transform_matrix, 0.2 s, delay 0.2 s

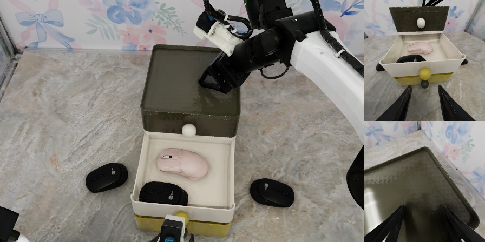R 455 -29 222, 34 58 -74, 86 -50 0, 73. L 128 35 119, 92 -12 -36, -13 -99 -1, 49. Camera -111 11 778, 61 3 -79, 4 -100 -1
right matrix: 0.371 0.863 0.342 0.455 0.636 -0.504 0.585 -0.029 0.677 0.001 -0.736 0.222; gripper: 0.073
left matrix: 0.359 -0.134 0.924 0.128 -0.055 -0.991 -0.123 0.035 0.932 -0.007 -0.363 0.119; gripper: 0.049

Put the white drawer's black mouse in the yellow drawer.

right matrix: 0.379 0.866 0.327 0.454 0.642 -0.500 0.581 -0.029 0.666 -0.010 -0.745 0.215; gripper: 0.072
left matrix: 0.344 -0.135 0.929 0.129 -0.069 -0.991 -0.118 0.035 0.937 -0.024 -0.350 0.122; gripper: 0.050
